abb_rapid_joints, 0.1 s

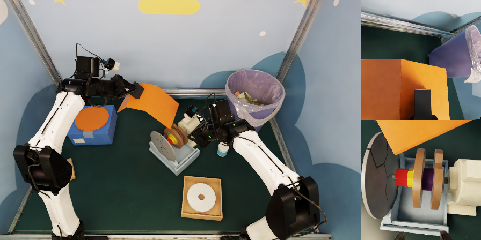R joints 20 86 75 -39 -22 -22, 354 -107 214, 43 55 -72, 77 -63 -3, 29. L joints -6 112 118 -43 40 -29, 496 134 325, 52 -71 -47, -24 -65 72, 12. Camera -133 -43 882, 64 -2 -76, 0 -100 2
T_ROB_R: MoveAbsJ [20.4,86.1,74.6,-39.1,-22.0,-22.0], vmax, fine, tool0;
T_ROB_R: g_MoveTo 28.8;
T_ROB_L: MoveAbsJ [-6.4,112.2,118.0,-43.5,39.6,-28.8], vmax, fine, tool0;
T_ROB_L: g_MoveTo 12.0;

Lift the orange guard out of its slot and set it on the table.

T_ROB_R: MoveAbsJ [27.9,81.4,68.8,-34.1,-13.9,-13.4], vmax, fine, tool0;
T_ROB_R: g_MoveTo 27.8;
T_ROB_L: MoveAbsJ [-4.2,115.7,120.9,-35.4,43.5,-29.9], vmax, fine, tool0;
T_ROB_L: g_MoveTo 0.0;
